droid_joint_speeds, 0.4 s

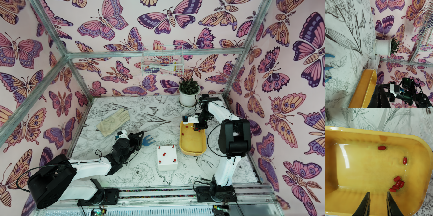R joints 3 108 85 -66 -13 -85, 353 -247 103, 1 25 -97, 100 -4 0, 25. L joints -43 77 18 46 -15 -93, 297 83 153, 86 -46 -22, 20 -11 97, 0. Camera -134 -38 874, 65 0 -76, -2 -100 -2

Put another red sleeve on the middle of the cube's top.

[-0.07, 0.09, 0.08, -0.02, -0.02, -0.14, 0.73, 0.00, 0.00, 0.00, 0.00, 0.00, 0.00, 1.00]
